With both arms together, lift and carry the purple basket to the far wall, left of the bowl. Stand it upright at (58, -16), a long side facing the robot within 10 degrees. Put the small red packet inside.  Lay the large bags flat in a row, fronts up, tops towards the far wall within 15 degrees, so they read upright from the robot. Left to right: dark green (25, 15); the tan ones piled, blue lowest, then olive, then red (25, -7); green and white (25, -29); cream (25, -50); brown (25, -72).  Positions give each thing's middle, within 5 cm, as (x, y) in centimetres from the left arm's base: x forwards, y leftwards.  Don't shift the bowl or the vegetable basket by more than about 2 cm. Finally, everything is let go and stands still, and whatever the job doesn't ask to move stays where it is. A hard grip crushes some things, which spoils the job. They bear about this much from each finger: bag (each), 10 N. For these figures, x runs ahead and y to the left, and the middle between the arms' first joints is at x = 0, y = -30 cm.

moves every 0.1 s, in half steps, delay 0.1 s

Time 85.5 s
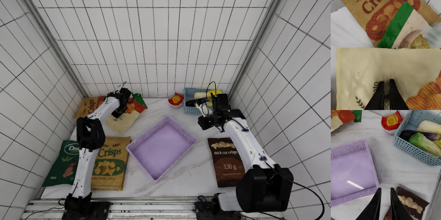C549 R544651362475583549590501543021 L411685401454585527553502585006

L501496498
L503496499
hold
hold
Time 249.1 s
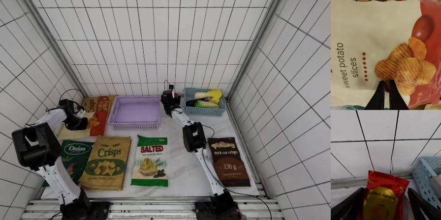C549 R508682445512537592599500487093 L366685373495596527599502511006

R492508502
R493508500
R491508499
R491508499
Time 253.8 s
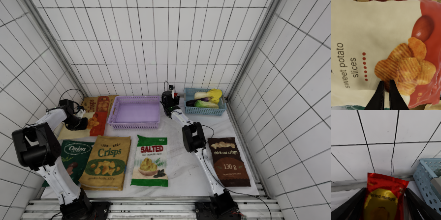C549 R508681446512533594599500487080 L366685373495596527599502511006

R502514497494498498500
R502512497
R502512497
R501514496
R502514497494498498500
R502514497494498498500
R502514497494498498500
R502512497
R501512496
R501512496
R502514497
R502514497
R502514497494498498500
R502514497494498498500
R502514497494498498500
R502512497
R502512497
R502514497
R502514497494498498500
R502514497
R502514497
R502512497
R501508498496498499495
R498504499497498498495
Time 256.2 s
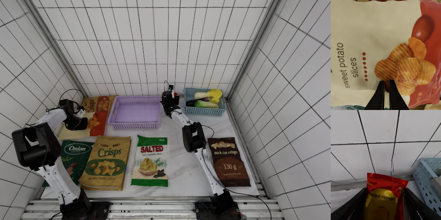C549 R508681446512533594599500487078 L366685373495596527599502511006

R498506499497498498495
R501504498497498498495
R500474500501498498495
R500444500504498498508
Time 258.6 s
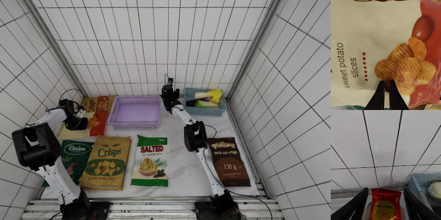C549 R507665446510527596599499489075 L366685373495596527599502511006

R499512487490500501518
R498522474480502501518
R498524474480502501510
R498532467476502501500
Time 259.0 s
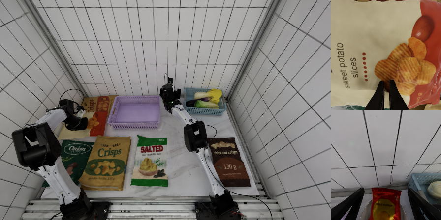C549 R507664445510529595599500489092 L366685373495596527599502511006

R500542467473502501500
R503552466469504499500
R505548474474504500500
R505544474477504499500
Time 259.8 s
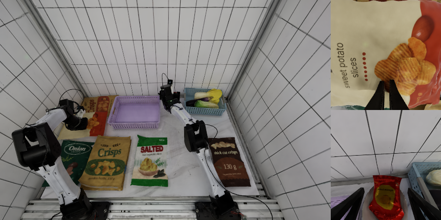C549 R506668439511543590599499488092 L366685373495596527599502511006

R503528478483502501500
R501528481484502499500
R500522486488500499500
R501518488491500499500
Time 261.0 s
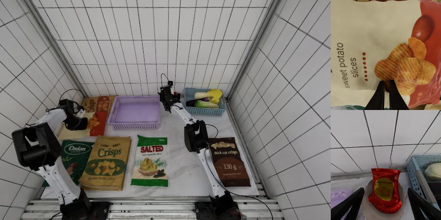C549 R506672436512549586599499487092 L366685373495596527599502511006

hold
R499514504504500498500
R502526508508500496500
R500532514513500494500
R499526519516502494500
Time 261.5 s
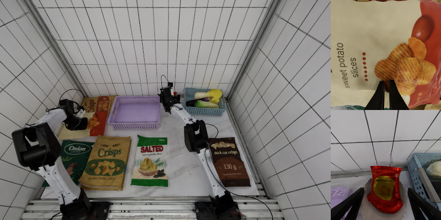C549 R507676436512550586599498487092 L366685373495596527599502511006

R498506521518502495500
R500510522516502494500
R501524520513502492500
R504536519508502491500
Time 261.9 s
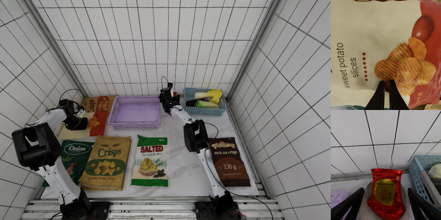C549 R506673438511543590599500487092 L366685373495596527599502511006

R504548519505502489500
R506560521503502488500
R504564522503504488500
R507558519502504489500
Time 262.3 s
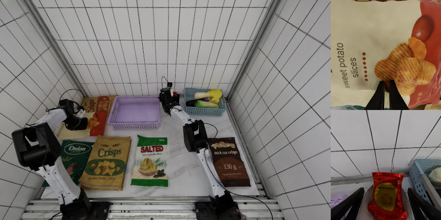C549 R506674440512540591599499488092 L366685373495596527599502511006

R507546514503504492500
R509542508500502493500
R509544508500502493500
R509546508498502492500
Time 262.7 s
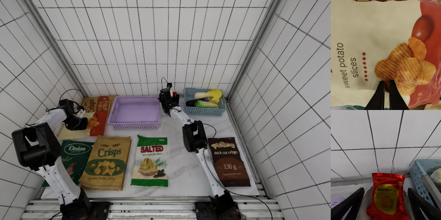C549 R505675441512538592599499487092 L366685373495596527599502511006

R510548507498502492500
R508546506497504493500
R509544501494502494500
R508546498490502493500
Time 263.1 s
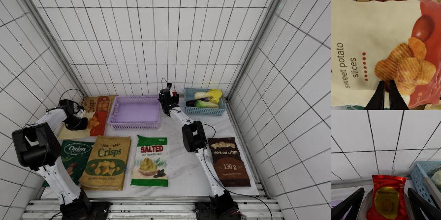C549 R505674442513535593599499487092 L366685373495596527599502511006

R509546494488502492500
R507546493488500492500
R507546490486500493500
R507546490486500493500
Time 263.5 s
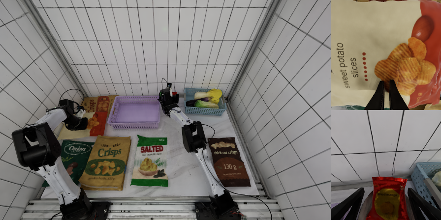C549 R505674443513533593599499487092 L366685373495596527599502511006

R504546491487500494500
R504544491487500494500
R504542491487500494500
R504542491487500494500
R504542491487500494500
R506540492487500494500
R506540492487500494500
R504540491487500494500
R504540491487500494500
R504540491487500494500
R506540492487500494500
R504540491489500495500
R500500500500500500500
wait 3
R504494498495498497500
R505486496493494496500
R504486498493492496500
R504488498492488494500
R507488497490486493500
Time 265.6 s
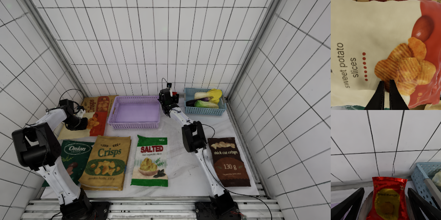C549 R505674443512533594599500487092 L366685373495596527599502511006

R509488497491484492500
R511488495491488492500
R509488497493490493500
R507496497493492493500
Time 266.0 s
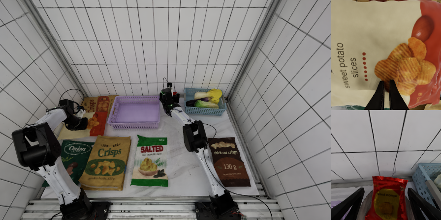C549 R505675443508535593600499491092 L366685373495596527599502511006

R507502497496494492500
R507504497496494492500
R508510498496494492500
R508516498493496493500
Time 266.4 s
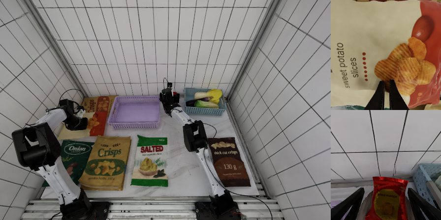C549 R505675443507534594600500492092 L366685373495596527599502511006

R508520496493496493500
R509526497493496493500
R507530497493496493500
R508530496491496492500
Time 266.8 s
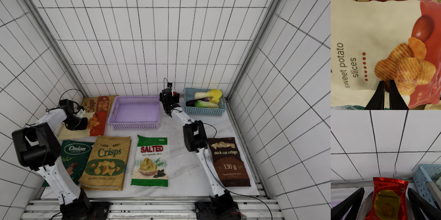C549 R505674444507533594600500493092 L366685373495596527599502511006

R508530496489496491500
R508530496489496491500
R508532496489496491500
R508530496489496491500
R508530496489496491500
R508532496489496491500
R508530496489496491500
R508532496489496491500
R508532496489496491500
R508532496489496491500
R508532496489496491500
R508530496489496491500
R508496496493498493500
R505460496496498495500
R505462496496498495500
R504464498
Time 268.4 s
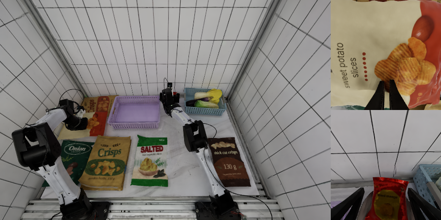C549 R505675443507535593600499493092 L366685373495596527599502511006

R504464498
R503462499
R506462499502498497500
R508464498501500496500
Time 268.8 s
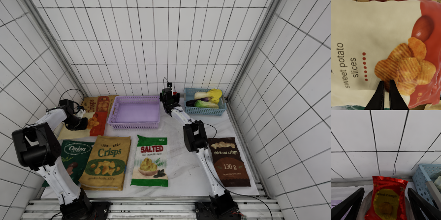C549 R505675443507536593600498493092 L366685373495596527599502511006

R513466499
R516466498499500494500
R516466498
R516468498
R513468499
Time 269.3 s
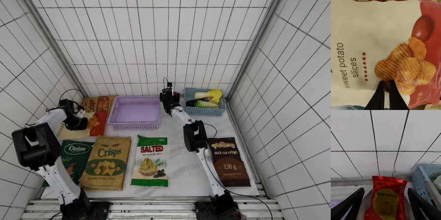C549 R506674443507537593600497493092 L366685373495596527599502511006

R513468499
R513466499
R513468499
R512468501
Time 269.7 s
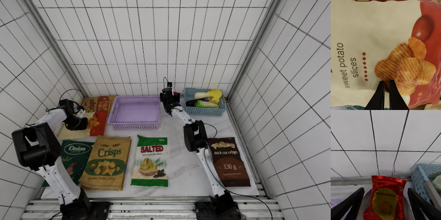C549 R508679441509543590599491494092 L366685373495596527599502511006

R498434511515502510500
R487416516522500514500
R486418514522500514500
R487422516522500514500
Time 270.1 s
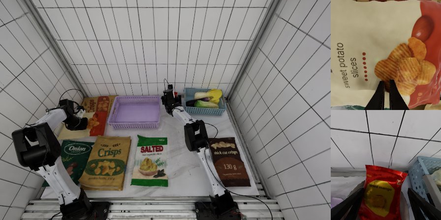C549 R510681441511546588599488494092 L366685373495596527599502511006

R487424516522500514500
R490428515520500513500
R493444510517500511500
R496472507510500507500
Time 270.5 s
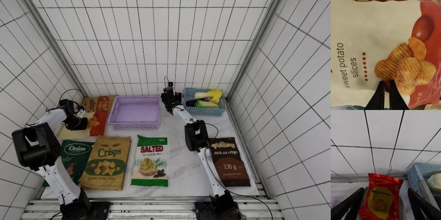C549 R509671443509538592600494493092 L366685373495596527599502511006

R496500502
R498524499
R499530497494500498500
R499530497494500498500
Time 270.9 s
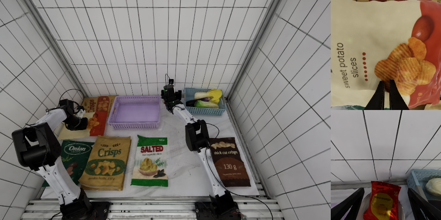C549 R509668443509535593600496492092 L366685373495596527599502511006

R499528497494500498500
R499528497494500498500
R499528497495500497500
R499528497495500497500
R501526498495500497500
R501524498495500497500
R501522498
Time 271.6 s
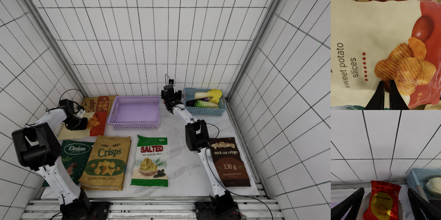C549 R509668443509535593600496492092 L366685373495596527599502511006

R501520498
R501520498
R501518498
R501512498
R501506498
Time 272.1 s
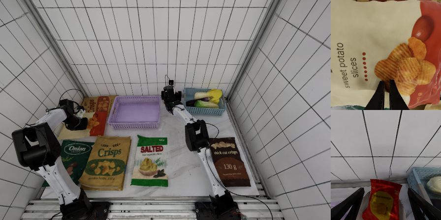C549 R509671443509537593600496492092 L366685373495596527599502511006

hold
hold
R500496500
R500494500
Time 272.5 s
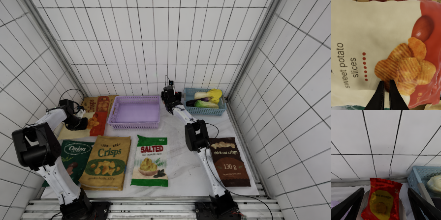C549 R509672443509537592600495492092 L366685373495596527599502511006

R500494500
R502494501
R500494500
R500494500
R500494500
R501506503
R501516503
R499526504501500503500
R499534504
R499532504
R498528503
R497522505
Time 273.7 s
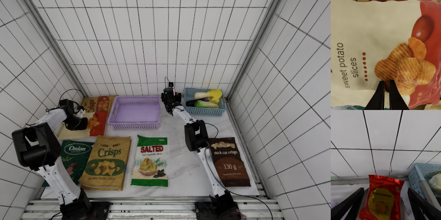C549 R509676443509539592600494492092 L366685373495596527599502511006

R496518507506500506500
R496520507506500506500
R497524505504500505500
R497520505
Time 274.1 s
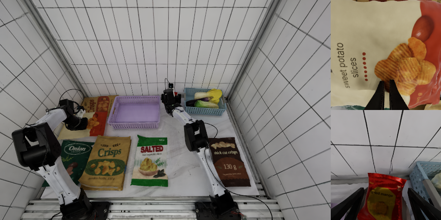C549 R509678443509538592600495492092 L366685373495596527599502511006

R497512505504500505500
R497506505504500505500
R498502503504500505500
R498500503504500505500
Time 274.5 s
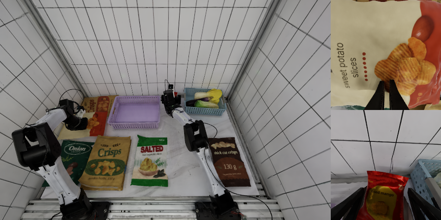C549 R509680443509539592600494492092 L366685373495596527599502511006

R498502503504500505500
R498500503504500505500
R498502503
R497506501
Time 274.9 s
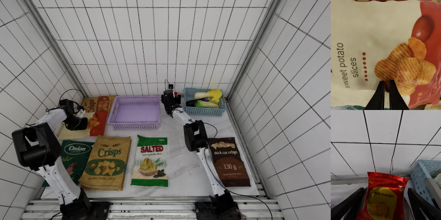C549 R508679443509537592600496492092 L366685373495596527599502511006

R497506501
hold
hold
hold
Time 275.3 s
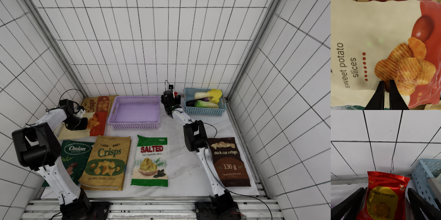C549 R508680444509537592600497492092 L366685373495596527599502511006

R500496500
hold
R501498503
R500498507
R501500510501498498500
R499498512
R501500510501498496500
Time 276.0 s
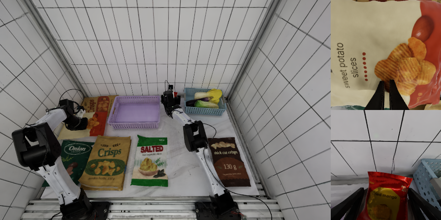C549 R508681444508537593600497493092 L366685373495596527599502511006

R501500510
R501508506499498494500
R501512503497498493500
R502512501497498493500
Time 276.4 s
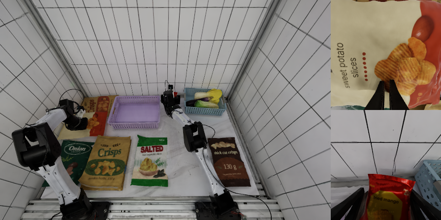C549 R507681446507535593600498493092 L366685373495596527599502511006

R503512499497498493500
R503512499496498492500
R503512499496498492500
R503512499496498492500
R503512499496498492500
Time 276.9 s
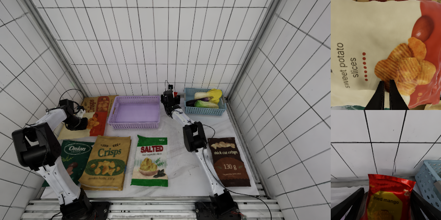C549 R507681446507535593600498493092 L366685373495596527599502511006

R503512499496498495500
R504512498496500495500
R504512498
R504512498
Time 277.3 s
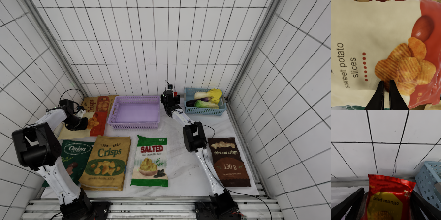C549 R507681446507535594600497494092 L366685373495596527599502511006

R504512498
R504512498
R504512498
R504512498
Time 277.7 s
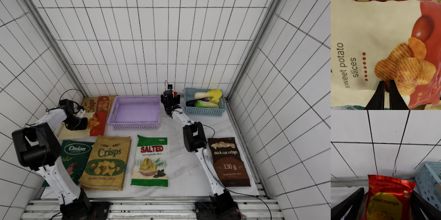C549 R507681446507535594600496494092 L366685373495596527599502511006

R505516496
R505520496
R505520496497502498495
R505518496497502498495
R505518496496502499495
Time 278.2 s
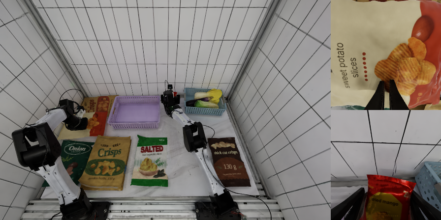C549 R507681446507535594600496494089 L366685373495596527599502511006

R505518496
R504518498
R504518498
R504518498
R504518498
R504516498497502501495
R504516498497500501495
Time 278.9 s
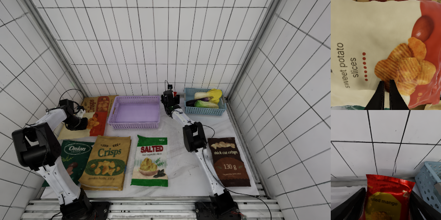C549 R507681446507535593600496494084 L366685373495596527599502511006

R504516498497500498495
R502516497
R504516498
R502516497
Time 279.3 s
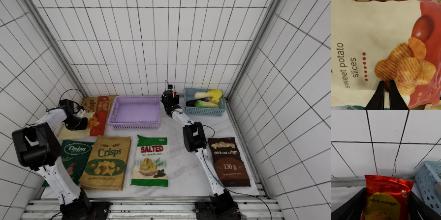C549 R507681446507535594600497494080 L366685373495596527599502511006

R502516497
R502516497
R502516497495500497495
R502516497495500497495
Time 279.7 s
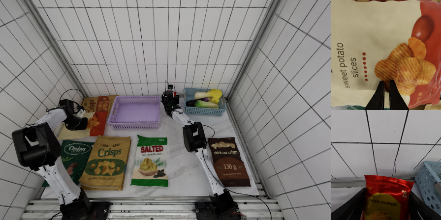C549 R507681446507534594600497493078 L366685373495596527599502511006

R502516497495500497500
R502516497
R502516497
R502516497
R502516497
R502514497
R502512497
R502512497
R502512497
R502512497
R502512497
R502512497
R502512497
R502512497
R502512497
R502512497
R502512497
R502510497497500498495
R502506497497500498495
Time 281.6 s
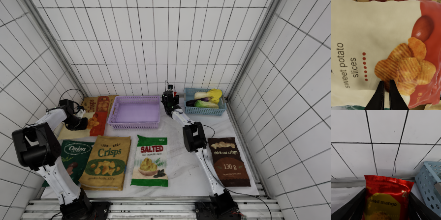C549 R507681447507533594600497493075 L366685373495596527599502511006

R502506497497500498495
R502506497497500498495
R502508497497500498495
R502508497497500498508
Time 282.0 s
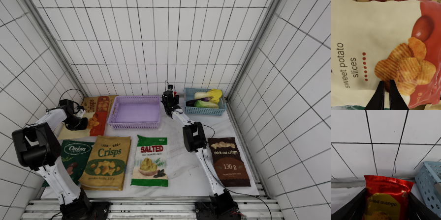C549 R507681447507533594600497493074 L366685373495596527599502511006

R501506496
R502508497
R502508497
R501508496
R501506496
R502508497
R502508497
R501508496
R501508496
R501508496
R501508496
R501508496
R501508496
R501508496
R501488496498498496500
R502466497499498497500
R502446497504498498500
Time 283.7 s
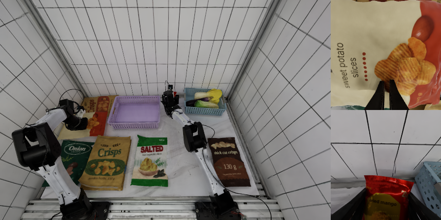C549 R507681447507533594600497493074 L366685373495596527599502511006

R501424498507498497500
R501404496509498497500
R499382497513498499500
R498362492514500500500
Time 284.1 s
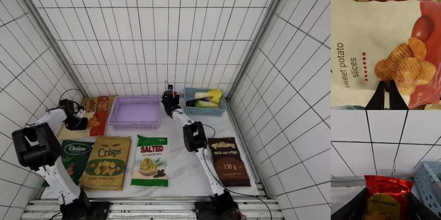C549 R508681446508535593600495494074 L366685373495596527599502511006

R496346488516500501500
R493346493518500505500
R488348499523498508500
R485348504528498512500
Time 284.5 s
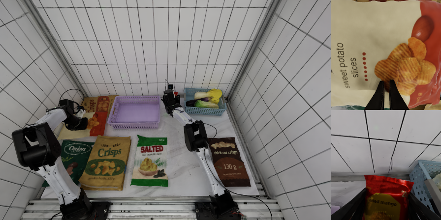C549 R510681443510541591599489494074 L366685373495596527599502511006

R483346508530498513500
R483346508532498514500
R482344509532498514500
R483348511532498514500
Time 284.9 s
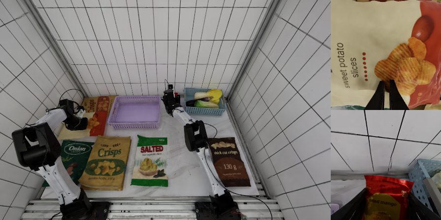C549 R510681443511542590599488494074 L366685373495596527599502511006

R488352511533498515500
R489346505529498514500
R489356498524498514500
R491400496517498511500
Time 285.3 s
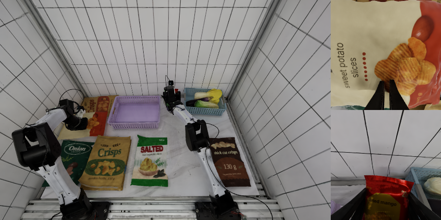C549 R510665443510534593599492493074 L366685373495596527599502511006

R489454498509498508500
R488498499
R487516501
R487516501
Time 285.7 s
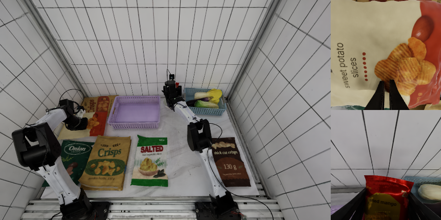C549 R510657443509531595600494492074 L366685373495596527599502511006

R487516501
R487514501
R489514502
R490514501
R492514502
R496514502
